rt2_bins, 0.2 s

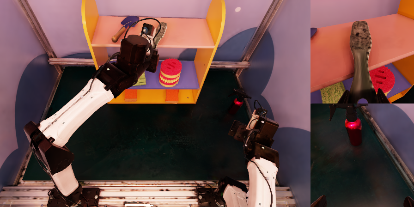R 242 -415 166, 68 -30 -67, -41 -91 -1, 97. L 438 -4 414, 90 -33 -29, -36 -93 -4, 34. Camera -104 -4 857, 57 -2 -82, 0 -100 3

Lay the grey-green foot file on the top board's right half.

0 128 128 128 128 128 128 1 128 128 130 127 127 128 233
